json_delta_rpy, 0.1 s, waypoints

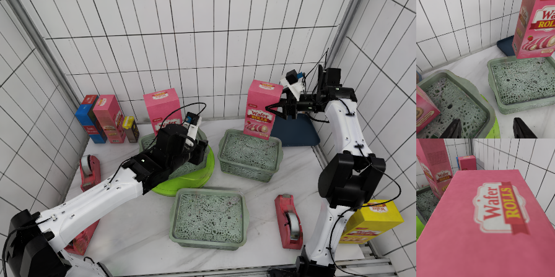R 487 -260 324, 43 85 -29, 89 -45 0, 61. L 369 2 277, 77 -45 -45, -51 -86 -1, 51. Camera -94 -15 818, 66 -2 -75, -6 -100 -2

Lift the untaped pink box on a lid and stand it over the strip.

{"right": {"position": {"x": -7.3, "y": 9.0, "z": -32.9}, "rotation": {"roll": 1.2, "pitch": 0.9, "yaw": 3.1}, "grip": 0.55}, "left": {"position": {"x": -9.5, "y": 49.6, "z": -3.6}, "rotation": {"roll": 0.7, "pitch": 1.1, "yaw": -1.3}, "grip": 0.56}}
